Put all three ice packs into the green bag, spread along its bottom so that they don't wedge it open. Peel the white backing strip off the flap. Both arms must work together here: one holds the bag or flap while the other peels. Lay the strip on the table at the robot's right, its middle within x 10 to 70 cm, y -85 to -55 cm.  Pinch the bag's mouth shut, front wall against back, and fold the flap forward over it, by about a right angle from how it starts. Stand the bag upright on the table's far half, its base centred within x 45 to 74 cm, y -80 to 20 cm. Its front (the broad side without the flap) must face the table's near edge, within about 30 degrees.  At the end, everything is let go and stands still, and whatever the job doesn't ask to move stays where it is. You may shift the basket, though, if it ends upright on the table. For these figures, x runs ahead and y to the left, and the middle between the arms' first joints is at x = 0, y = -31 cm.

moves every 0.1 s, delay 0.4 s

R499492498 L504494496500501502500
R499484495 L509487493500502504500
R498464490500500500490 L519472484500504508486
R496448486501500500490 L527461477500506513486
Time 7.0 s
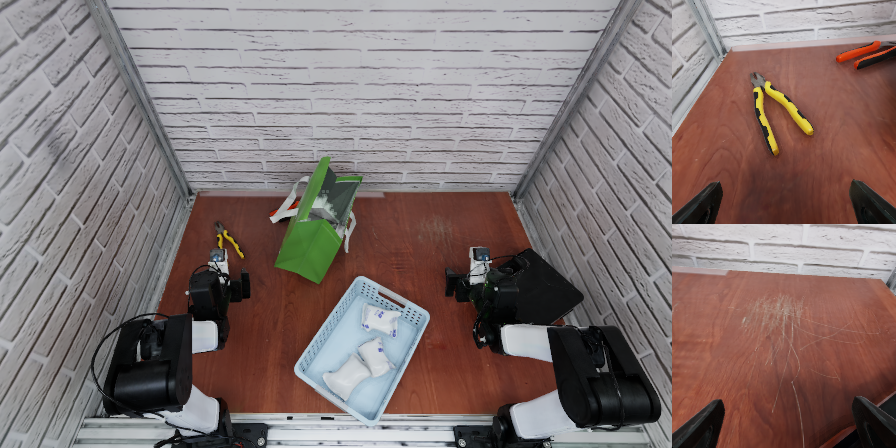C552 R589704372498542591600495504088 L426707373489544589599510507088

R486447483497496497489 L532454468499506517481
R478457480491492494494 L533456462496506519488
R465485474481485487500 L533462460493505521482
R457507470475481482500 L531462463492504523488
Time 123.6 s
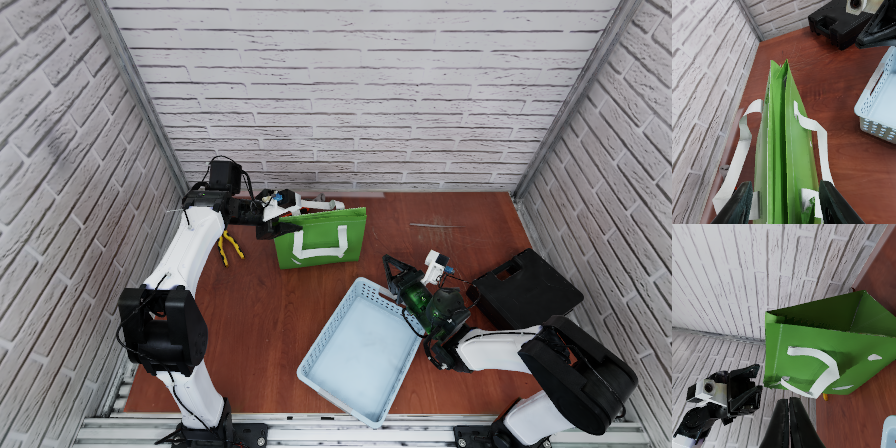C552 R530674362449495586510599512000 L482660382581552529510537408046

L516521508493490515500
L509522506493491512500
L503522505494492510500
L498523504494493507500
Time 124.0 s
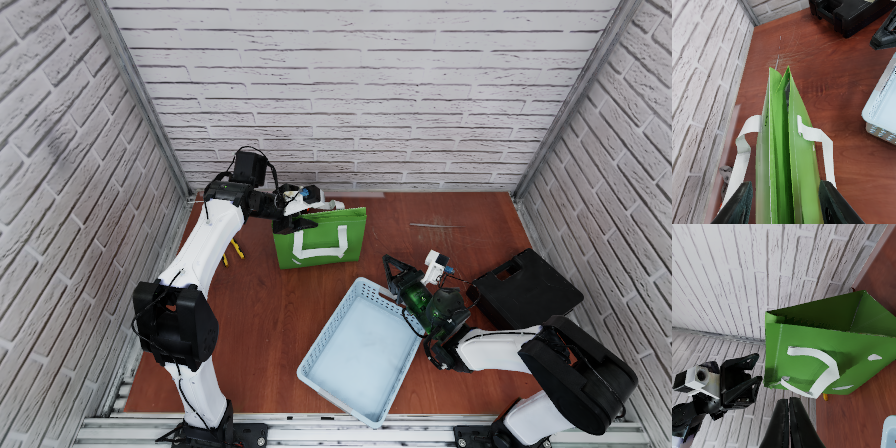C552 R530674362449495586510599512000 L491661384573562530508536407046

L499521503495494506500
L499518502496495505495
L500516501496496504495
L500516501496496503491
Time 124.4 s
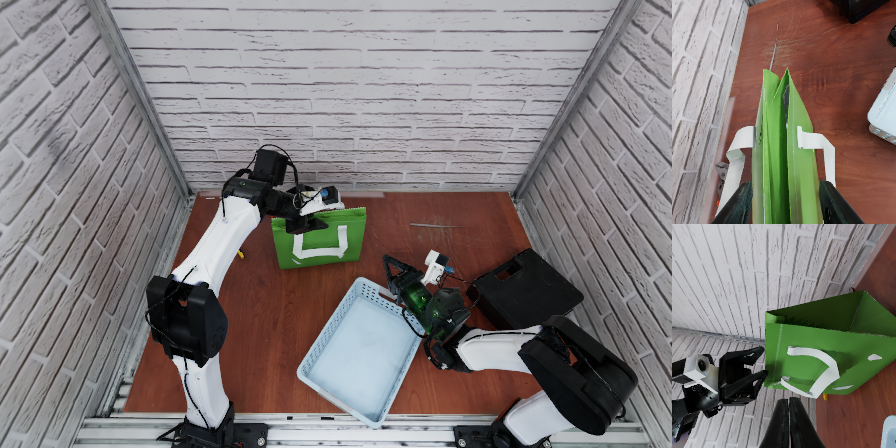C552 R530674362449495586510599512000 L494664386566568531509535407046

L499515502496496503491
L499515501497496503491
L499515501497497503491
L500514501497497503491
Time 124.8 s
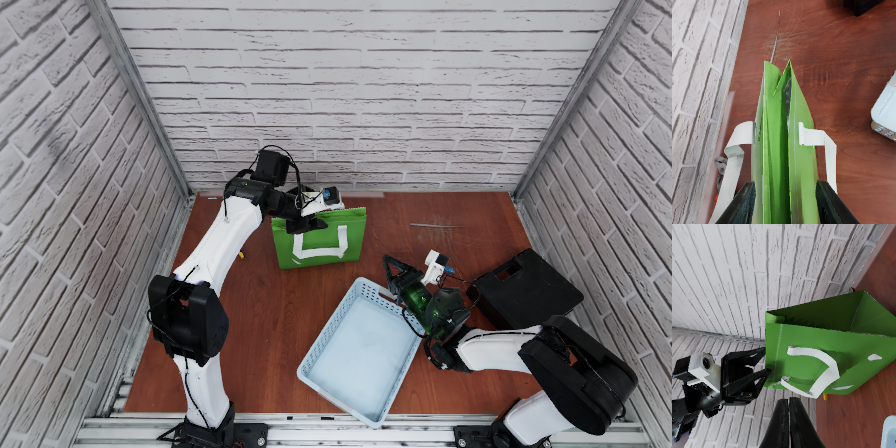C552 R530674362449495586510599512000 L494665386565569532510534407039

L500508501498498502491
L499507500498499501491
L499506498498500501491
L499506497497500500491
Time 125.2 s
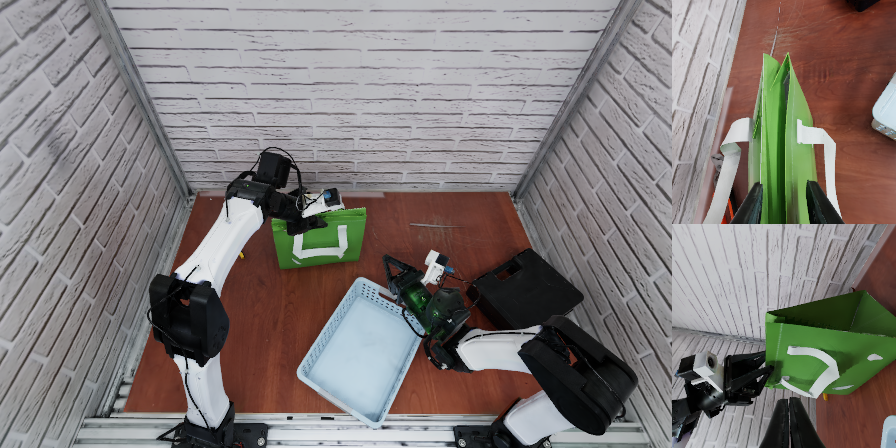C552 R530674362449495586510599512000 L494667386563570533511534407025

L499506496497500500492
L500506496497500500495
L499506496497500500495
L500506496497500500506
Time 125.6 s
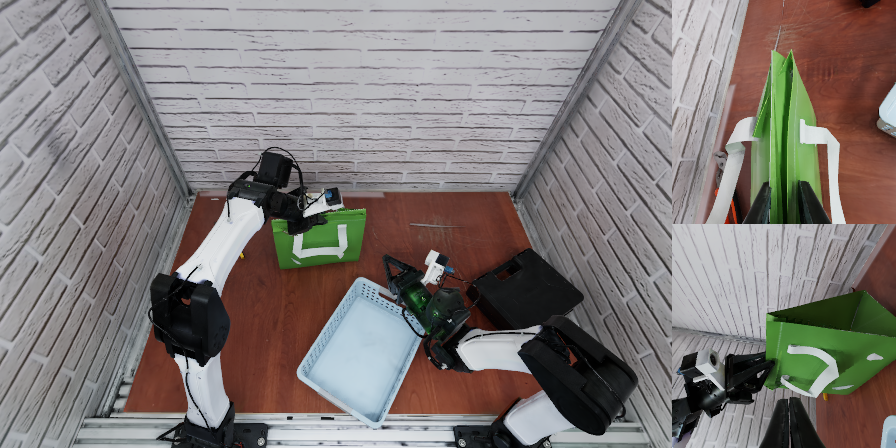C552 R530674362449495586510599512000 L494667387562570534512534407016

L500506496
L500506496497500501500
L500506496497500501500
L500506496497500501500
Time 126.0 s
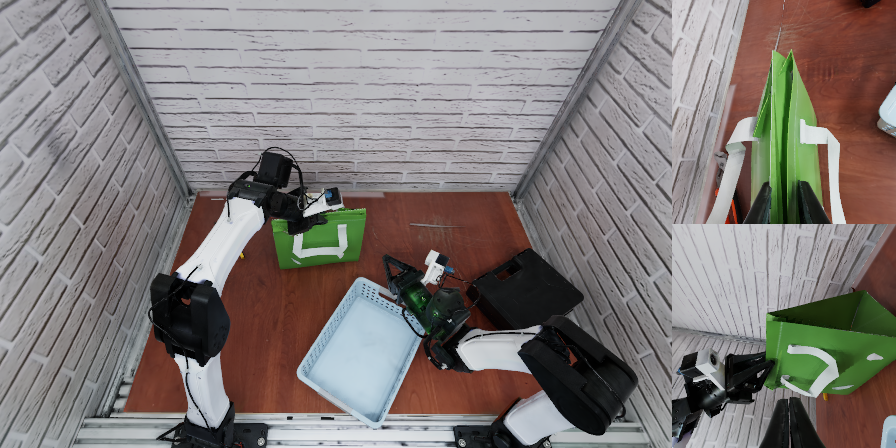C552 R530674362449495586510599512000 L494667387562570534512534407016

L500506496497500501500
L499505497
L500505497
L500504497
L500505497
L500505498
L500504497
L500504498
L500504498
L500504498
L500504498
L500504498
L500504498498500500522
L500504498498500500522
L500502499499501500513
L500495501
L500493501
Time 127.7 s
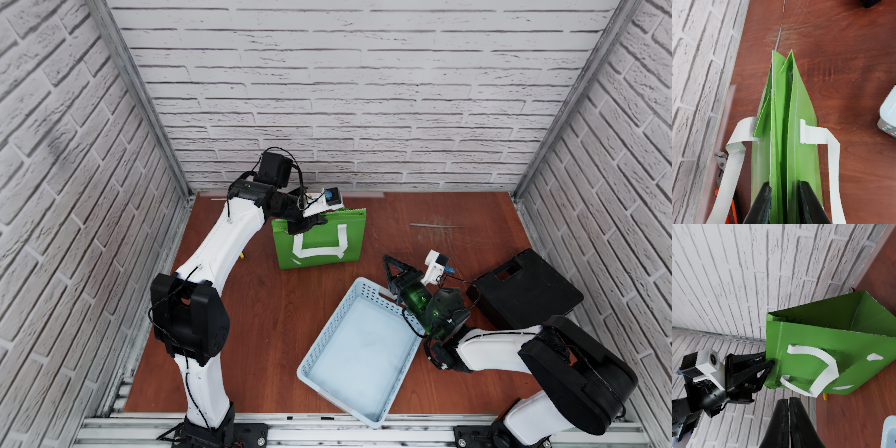C552 R530674362449495586510599512000 L494668387562571534512534407025

L500493501
L500493501
L500492501
L497480500
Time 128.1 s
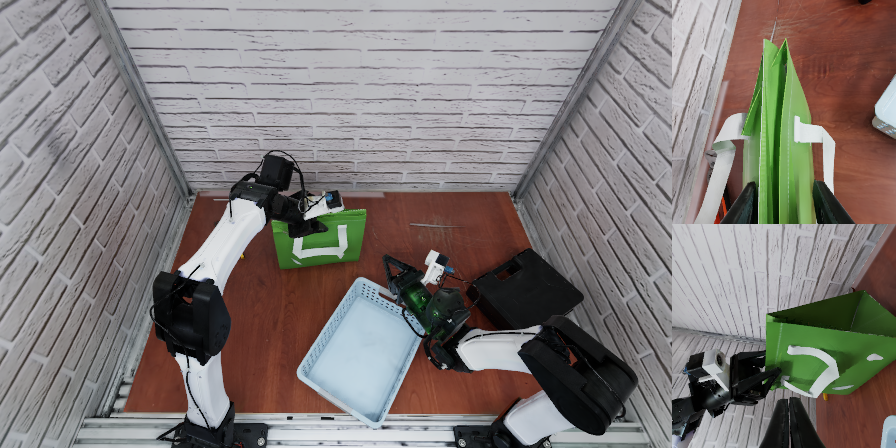C552 R530674362449495586510599512000 L494670386562572532512531406037

L494469499503500499500
L486460497503501498500
L480457494503501498500
L469461493501501497500
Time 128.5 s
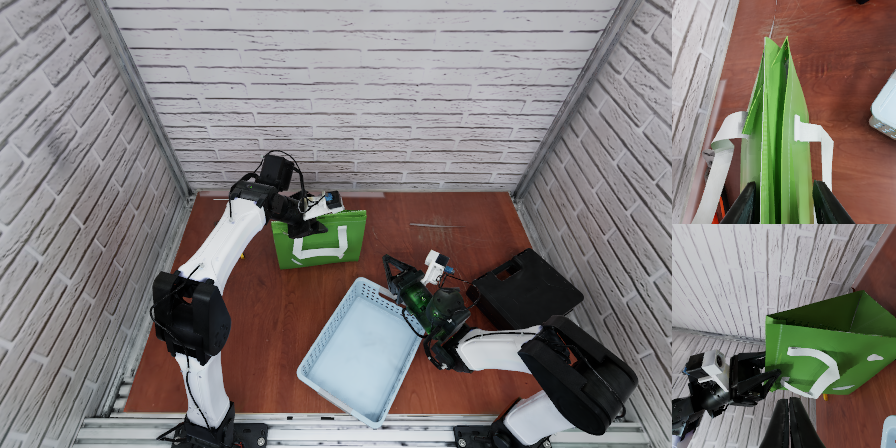C552 R530674362449495586510599512000 L494670385561573530512529405037

L463466491499502496500
L464471490498503496500
L469475489498503495500
L479480489499504496500
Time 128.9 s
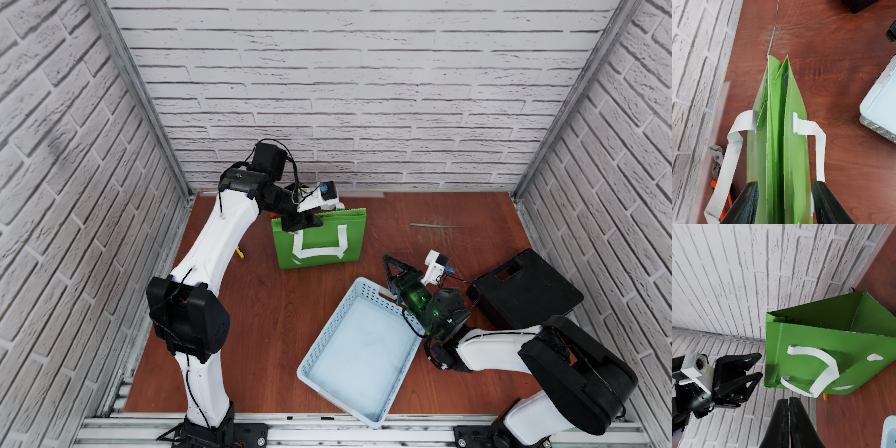C552 R530674362449495586510599512000 L487658383561573530513528405038

L487483490500504496500
L494487494502504497500
L498490497503503497500
L500491500504502497500
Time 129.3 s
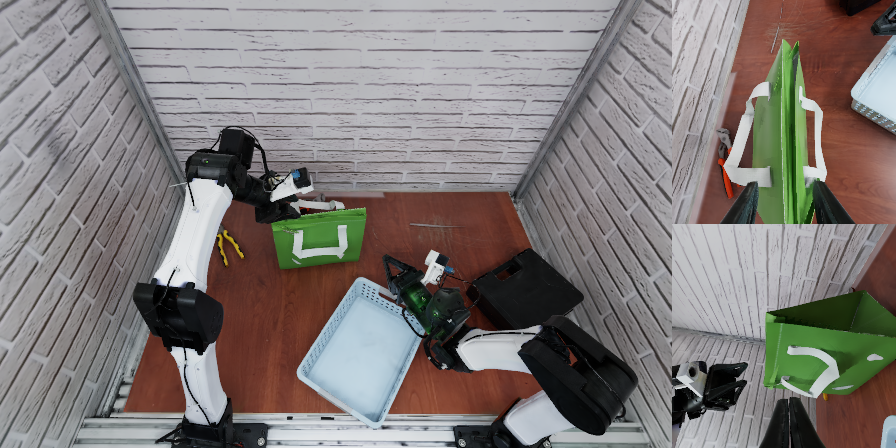C552 R530674362449495586510599512000 L476652381563573527514523404038

L500490503505502498500
L500490504506502498500
L500490505506501498500
L500491505505501498500
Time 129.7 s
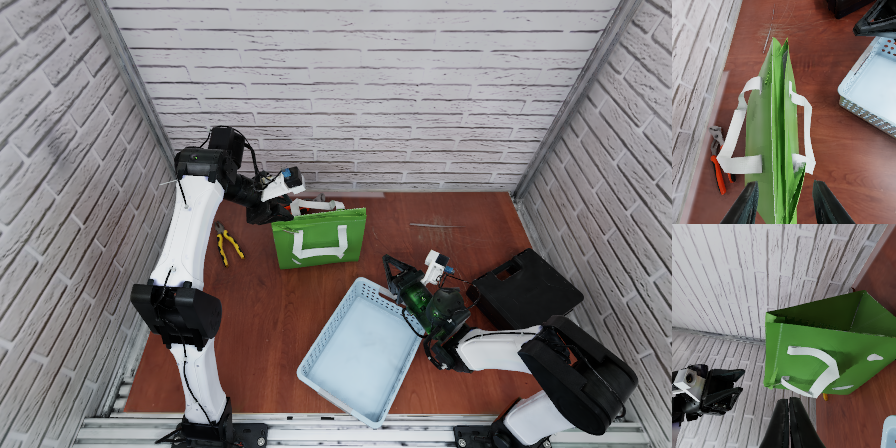C552 R530674362449495586510599512000 L475651379564573524513521403038

L500492504505500498500
L500493503504500499500
L500495502
L500496499
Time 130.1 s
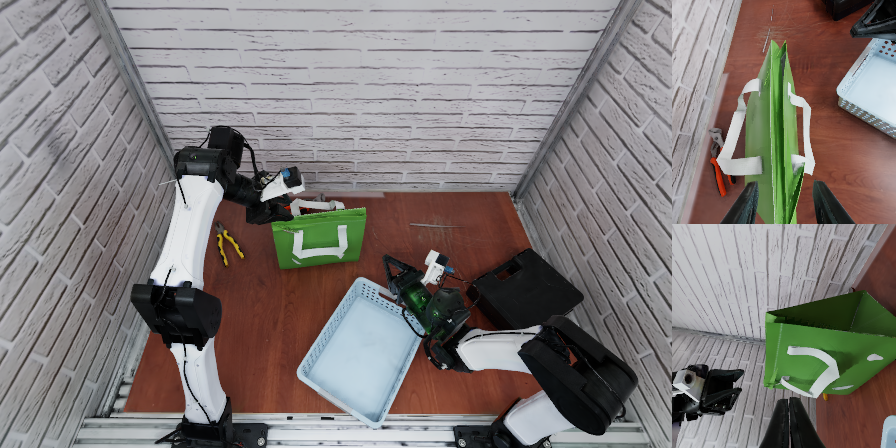C552 R530674362449495586510599512000 L475651380565572524512522403038

L500497498
L500497498
L500497498
L500497498
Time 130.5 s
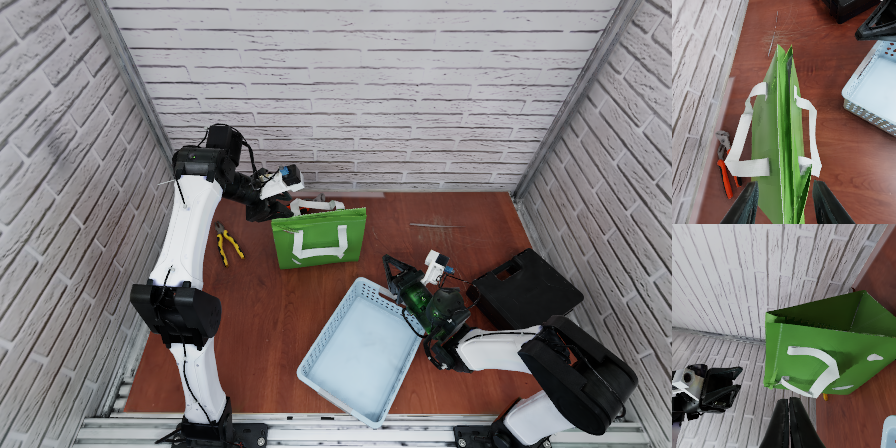C552 R530674362449495586510599512000 L475650381566571526512524404038

L500498498
L500497498
L500498498
hold
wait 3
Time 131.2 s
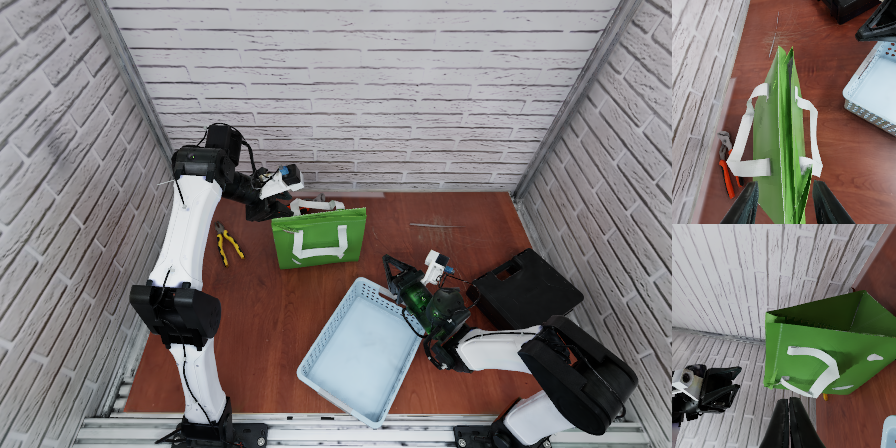C552 R530674362449495586510599512000 L475649381566571527512525404038

hold
hold
hold
hold
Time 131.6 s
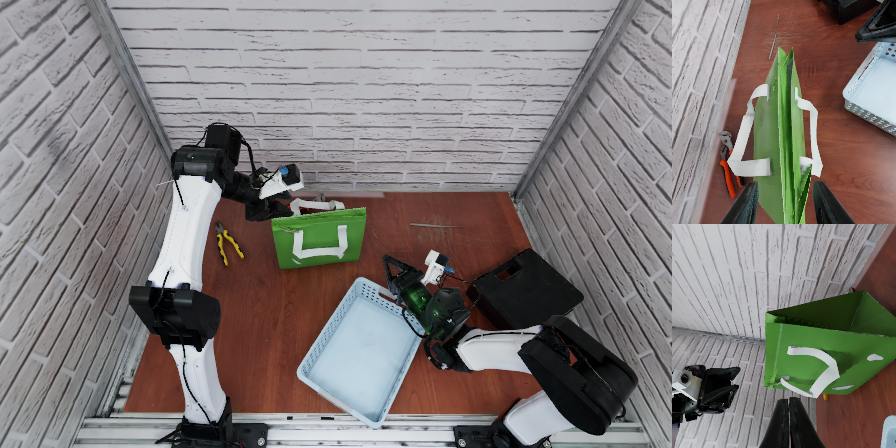C552 R530674362449495586510599512000 L475649381566571527512525404038

hold
hold
hold
hold
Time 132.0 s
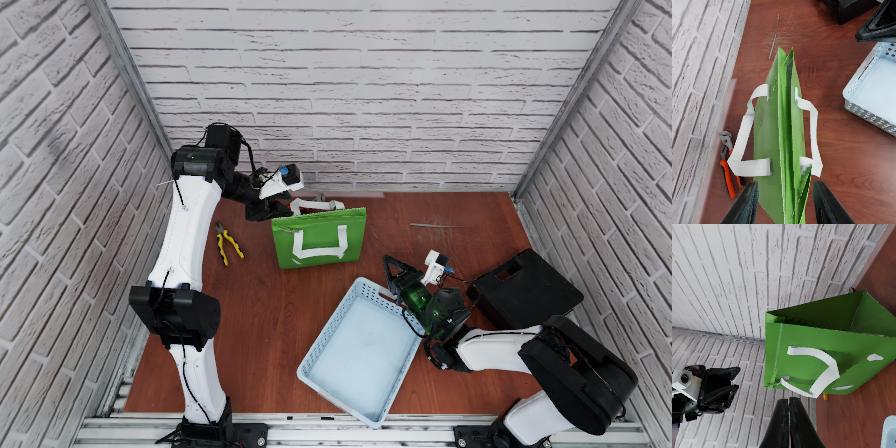C552 R530674362449495586510599512000 L475649381566571527512525404038

hold
hold
hold
hold
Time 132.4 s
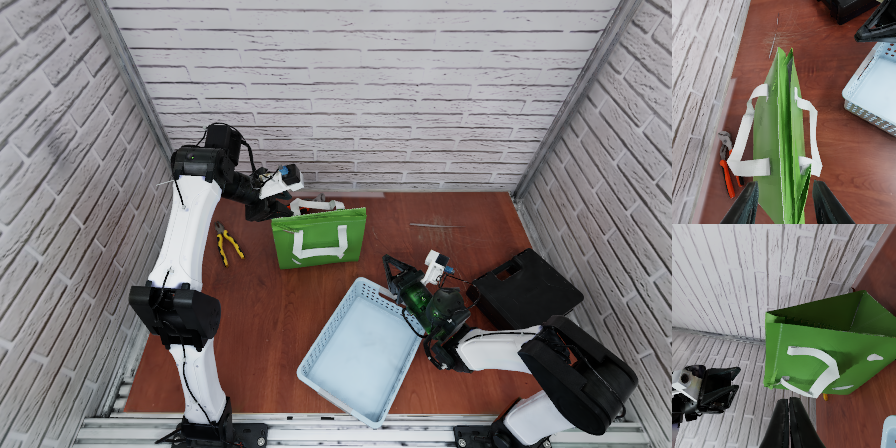C552 R530674362449495586510599512000 L475649381566571527512525404038

done
